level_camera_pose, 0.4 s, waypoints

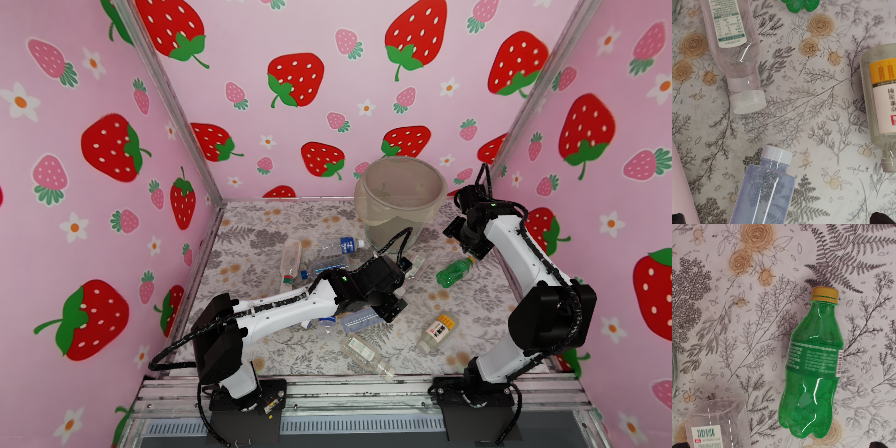R 390 690 488, 23 92 32, 68 9 -73, 81. L 141 700 326, 53 78 34, 58 -4 -81, 83. Camera 883, -1 77 64, 100 1 0
R598672372523592532568509427081 L535675332553578534558496419083

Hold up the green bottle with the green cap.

R602678371528594520558501418082 L535675332553578534558496419084
